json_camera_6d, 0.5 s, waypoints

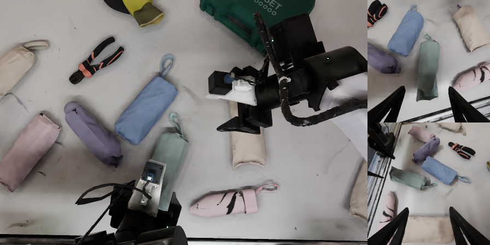R 77 -28 611, -69 23 68, 0 -95 31, 76. L -63 140 616, 16 -37 92, 96 29 -5, 79. Camera 737, 0 -21 -98
{"right": {"position": [0.077, -0.028, 0.611], "rotation": [-0.720, -0.218, -0.658, 0.000, -0.949, 0.314], "gripper": 0.076}, "left": {"position": [-0.063, 0.140, 0.616], "rotation": [0.244, -0.885, -0.397, 0.957, 0.285, -0.048], "gripper": 0.079}}

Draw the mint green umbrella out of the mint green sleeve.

{"right": {"position": [0.077, -0.028, 0.611], "rotation": [-0.720, -0.218, -0.658, 0.000, -0.949, 0.314], "gripper": 0.077}, "left": {"position": [-0.057, 0.146, 0.690], "rotation": [0.268, -0.882, -0.387, 0.949, 0.312, -0.054], "gripper": 0.080}}
